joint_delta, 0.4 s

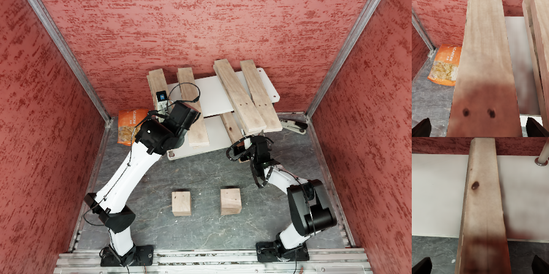R joints 14 94 48 12 -2 0, 438 -192 126, 80 23 -56, 27 -96 0, 92. L joints -42 108 133 -77 -46 -41, 387 118 394, 80 25 -55, 28 -96 -3, 85. Camera -99 -18 1005, 56 0 -83, -3 -100 -2

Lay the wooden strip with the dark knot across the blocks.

R500500500500500500501 L499495493509517505501
